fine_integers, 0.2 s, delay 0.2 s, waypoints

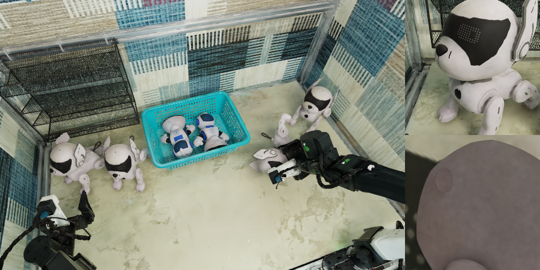R 344 -224 85, 66 8 -74, 71 24 66, 70. L 406 469 118, 99 -7 -10, -7 -100 2, 91. Camera 35 182 823, 54 -19 -82, -32 -95 1
34376,-22389,8515,15308,20156,6698,6980,40575,46928,11769,22841,-605,20597,9087

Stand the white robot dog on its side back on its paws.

34733,-22568,9636,16134,19848,8158,3095,40577,46944,11666,22889,-585,20560,9216
